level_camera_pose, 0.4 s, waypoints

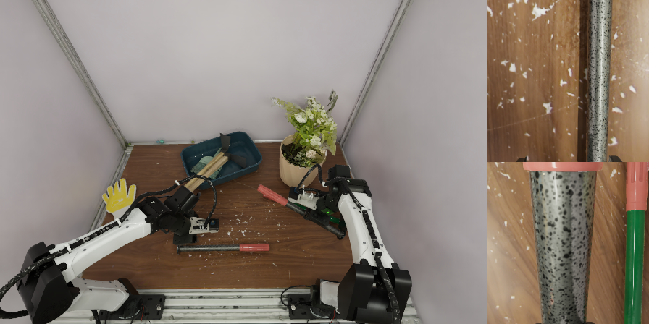R 211 727 378, -32 92 22, 42 -7 90, 22. L -174 768 327, 27 95 15, 3 14 -99, 44. Camera 883, -1 76 65, 100 1 0
R553682345468592522542493590022 L456692332527595515503514401044

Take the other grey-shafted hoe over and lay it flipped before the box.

R534671343433569527534496594000 L460682334556583499491506401050
